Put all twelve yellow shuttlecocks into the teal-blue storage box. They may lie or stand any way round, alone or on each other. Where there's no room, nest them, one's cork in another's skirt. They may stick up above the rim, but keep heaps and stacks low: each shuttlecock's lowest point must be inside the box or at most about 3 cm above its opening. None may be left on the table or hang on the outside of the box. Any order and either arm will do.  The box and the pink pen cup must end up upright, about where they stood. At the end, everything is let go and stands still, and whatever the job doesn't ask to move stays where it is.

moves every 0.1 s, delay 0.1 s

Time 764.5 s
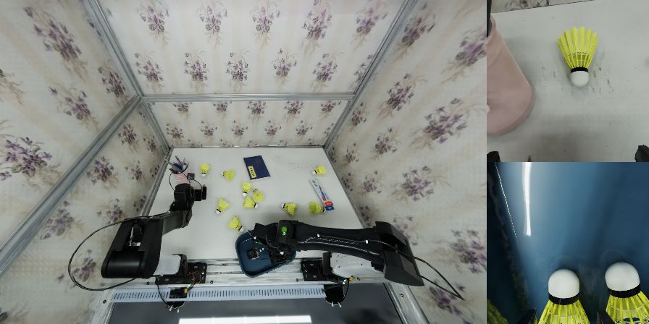C550 R530683281497600501477498597038 L434680360497547588600509499090

R524467527499515497520
R529484533499515496510
R526490536500514498500
R521494538501512500500
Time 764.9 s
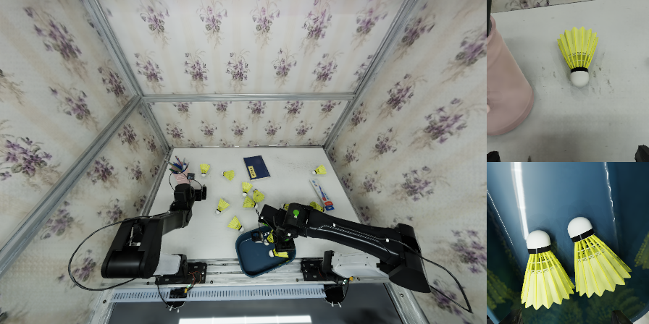C550 R536673290497600501495499600057 L434680360497547588600509499090

R518495540501511502500
R516497541502510503500
R515498543502510503500
R513500543502510504500
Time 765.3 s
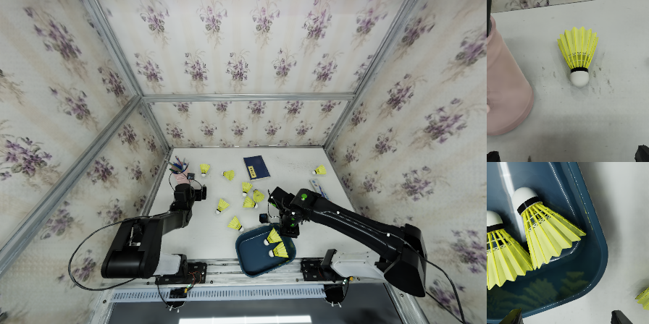C550 R544672302497600501513499599057 L434680360497547588600509499090

R512501545502510504500
R511502545502510504500
R511502546502510504500
R511505546502510504500
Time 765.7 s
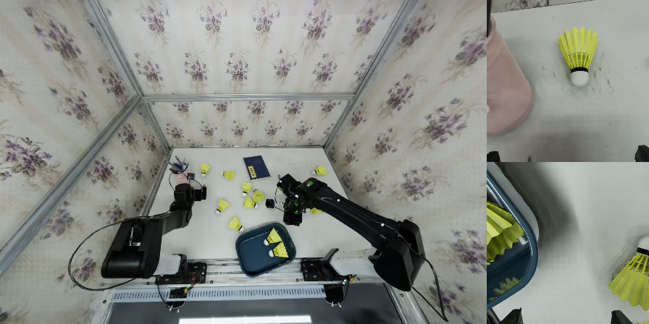C550 R550673314495600502528499596057 L434680360497547588600509499090

R511507546502511504500
R509515544502511504500
R507520543502511505500
R503528535502510505500
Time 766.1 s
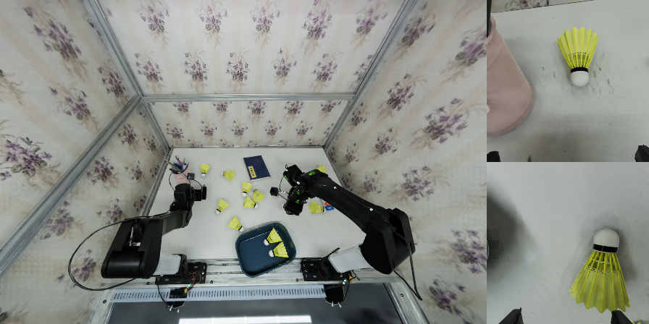C550 R555677326493600502542501591057 L434680360497547588600509499090

R499531528502509504500
R496527520502507504500
R496527513501505503500
R496524510502503502500
